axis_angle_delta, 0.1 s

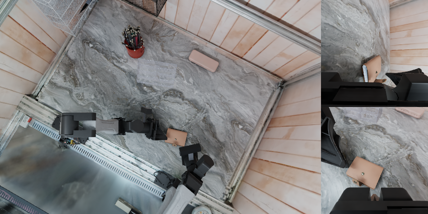R 185 -272 46, 53 46 -71, 64 -77 -1, 0. L 189 -141 38, 39 -83 -39, -1 -43 90, 49. Camera 188 -124 1182, 12 6 -99, 47 -88 0

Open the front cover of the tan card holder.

left position: -0.6 -0.8 -0.1; rotation: -0.17 -0.08 -0.98 1.0; gripper: 5.0
